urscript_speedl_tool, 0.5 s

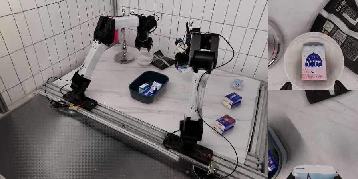R 266 582 1034, -21 84 50, 93 1 37, 41. L 70 596 1257, 11 91 41, 96 1 -28, 57. Camera 718, 0 59 81, 100 -1 0

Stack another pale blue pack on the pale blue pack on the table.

speedl(in_tool([-0.038, 0.142, -0.023, -0.21, 0.03, 0.29]), a=5) # right
rq_move(156) # right
speedl(in_tool([0.000, 0.000, 0.000, 0.00, 0.00, 0.00]), a=5) # left
rq_move(90) # left
